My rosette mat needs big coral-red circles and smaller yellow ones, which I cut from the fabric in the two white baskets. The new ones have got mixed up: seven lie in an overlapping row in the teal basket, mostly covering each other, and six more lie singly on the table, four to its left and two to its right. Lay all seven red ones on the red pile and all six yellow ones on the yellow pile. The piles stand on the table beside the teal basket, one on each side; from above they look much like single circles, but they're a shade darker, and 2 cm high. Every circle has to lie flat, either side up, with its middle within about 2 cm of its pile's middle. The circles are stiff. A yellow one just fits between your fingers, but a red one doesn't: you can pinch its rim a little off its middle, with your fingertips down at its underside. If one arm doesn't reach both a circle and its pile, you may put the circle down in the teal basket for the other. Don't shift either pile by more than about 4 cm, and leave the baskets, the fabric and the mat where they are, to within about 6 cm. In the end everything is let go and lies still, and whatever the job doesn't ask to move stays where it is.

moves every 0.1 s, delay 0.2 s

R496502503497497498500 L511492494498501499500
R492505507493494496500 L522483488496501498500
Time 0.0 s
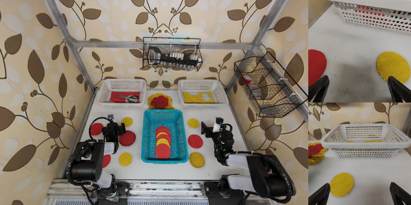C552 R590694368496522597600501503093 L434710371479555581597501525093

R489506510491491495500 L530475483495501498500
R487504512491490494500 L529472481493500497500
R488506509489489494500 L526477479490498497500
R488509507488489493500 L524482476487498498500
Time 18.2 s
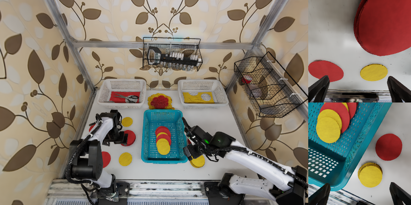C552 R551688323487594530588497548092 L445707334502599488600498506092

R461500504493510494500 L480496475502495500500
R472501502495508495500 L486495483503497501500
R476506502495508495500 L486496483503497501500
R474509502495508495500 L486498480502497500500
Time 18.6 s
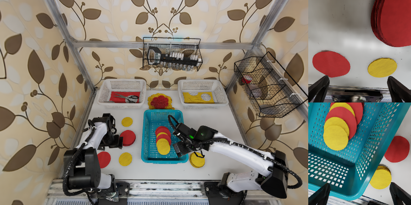C552 R540688325493596526591496541092 L439707328503599489599498512092

R464513505494508494500 L481499475503495500500
R473511502495506495500 L487498483503497500500
R478516502496505496500 L488501484502499500500
R479520502497504497500 L487504483502499500500
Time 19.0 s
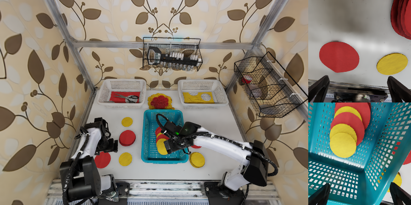C552 R531692328499598521594494534092 L433706322503600492598498518092

R471526504497503498500 L484507478502497500500
R477522502497502498500 L489504486503499501500
R481522502 L491505492504500501500
R485519502 L493507496504501501500
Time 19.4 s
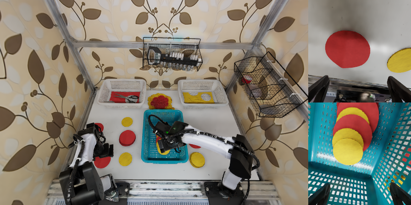C552 R524699330503598519595491531092 L428708315504600492597498523092

R486521502 L492509495504500501500
R488523501 L493507496504500501500
R491522500 L494505499504501501500
R494521498 L495504500504501501500
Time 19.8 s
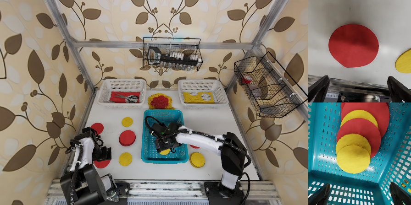C552 R520704332502598519595492530092 L426710312504600492597498525092

R496519497498499498500 L496503501504501501500
R499518496498499497500 L497504501503501501500
R500517496498499497500 L498505503503501501500
R501518495497499497500 L499506503503501501500
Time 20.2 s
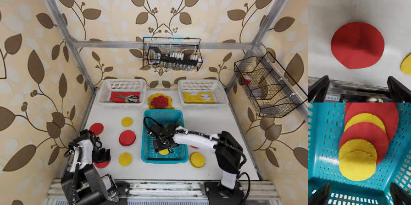C552 R518708334501598520595493529092 L424712311504600494597498525092

R502518495497499497500 L500507503
R503516495497499497500 L500506503
R503512495497499497500 L499503504
R503510495497499497500 L499501504
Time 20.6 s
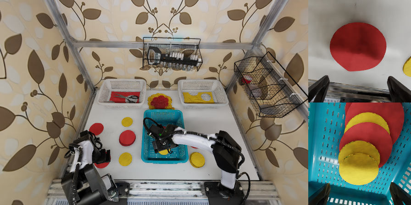C552 R517710334501598520595493529092 L424714311504600494597498524092

R503509495497499497500 L500501503
R503509494497499497500 L500501502
R503509494497499497500 L500501502
R503508494497499497500
